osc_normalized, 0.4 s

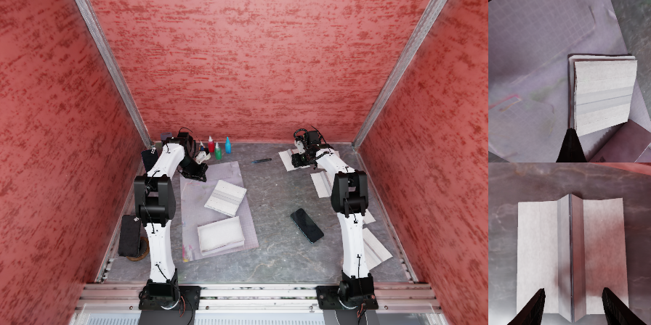R 591 -228 31, 48 12 -87, 25 -97 0, 54. L 436 227 92, 4 -39 -92, -36 -87 35, 0. Camera -118 62 891, 63 -1 -77, 0 -100 1

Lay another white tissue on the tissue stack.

[0.001, 0.004, -0.003, 0.000, 0.000, 0.000, -0.14, 0.000, 0.000, 0.000, 0.000, 0.000, 0.000, 1.00]
